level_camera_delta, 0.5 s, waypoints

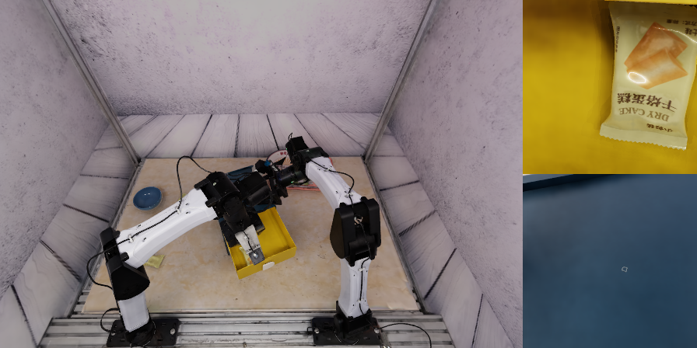R -17 658 502, -85 51 -9, -12 -4 99, 86. L -45 659 334, 19 98 5, -88 19 -43, 54. Camera 892, -1 75 66, 100 1 0

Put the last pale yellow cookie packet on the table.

R507529500492502492500 L502549468490510516510
